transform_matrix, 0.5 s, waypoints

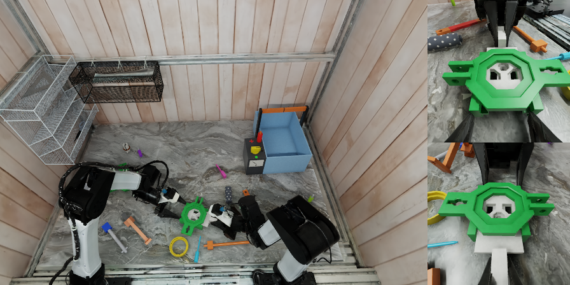R 213 -80 24, 28 82 -50, 95 -33 0, 14. L 266 53 22, -31 -85 -42, -94 34 0, 61. Camera -115 -96 903, 63 1 -78, -2 -100 -3
right matrix: 0.165 0.945 0.281 0.213 0.474 -0.326 0.818 -0.080 0.865 -0.002 -0.502 0.024; gripper: 0.014
left matrix: -0.142 -0.940 -0.312 0.266 -0.397 0.342 -0.851 0.053 0.907 0.003 -0.422 0.022; gripper: 0.061

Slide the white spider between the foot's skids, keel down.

right matrix: 0.178 0.937 0.300 0.224 0.471 -0.348 0.811 -0.066 0.864 -0.003 -0.503 0.024; gripper: 0.000
left matrix: -0.142 -0.940 -0.311 0.266 -0.399 0.342 -0.851 0.053 0.906 0.003 -0.424 0.022; gripper: 0.060
